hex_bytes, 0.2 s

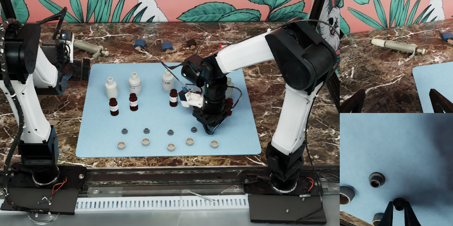R 120 842 748, 1 100 -1, 69 0 72, 16. L -310 784 978, 3 43 90, 99 9 -7, 92. Camera 862, 0 72 69, 100 0 0

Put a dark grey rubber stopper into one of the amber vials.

86A7C874186988D7E1FFF9117ED73D7877A980A000
